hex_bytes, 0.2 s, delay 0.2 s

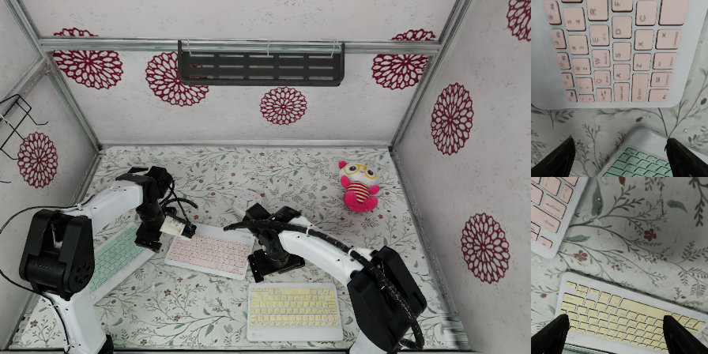R 31 803 337, -2 100 3, 94 0 34, 82. L -302 835 452, -1 100 -1, -21 -1 -98, 83. Camera 881, 1 77 63, 100 -1 0

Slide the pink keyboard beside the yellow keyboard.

7948137F97D686B39B1F68057FB80A8008008001F9
